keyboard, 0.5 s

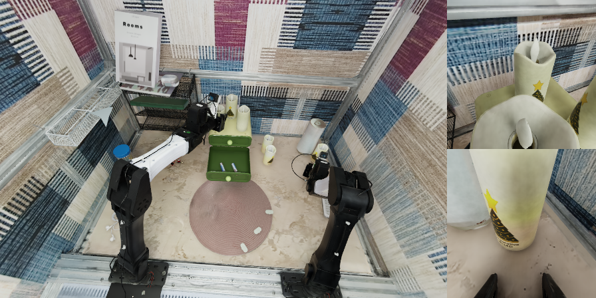R 495 796 584, 42 43 80, 89 -2 -46, 43. L -9 517 661, 45 23 86, 89 -1 -46, 52. Camera 817, 1 75 66, 100 -1 0

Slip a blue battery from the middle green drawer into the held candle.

R> a65 r112 s10 k1 q1 x6 L> a2 r34 s5 i1 x41
